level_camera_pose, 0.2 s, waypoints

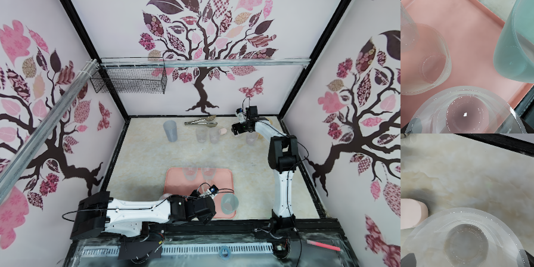R 248 816 694, -23 80 55, 93 2 37, 90. L 24 795 217, 42 81 40, 66 2 -75, 83. Camera 887, 0 78 62, 100 1 0
R562704424477580555593502537090 L506699304542581540566502425083

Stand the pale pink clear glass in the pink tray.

R561703424477580556593500537090 L509702304546579539565500424079
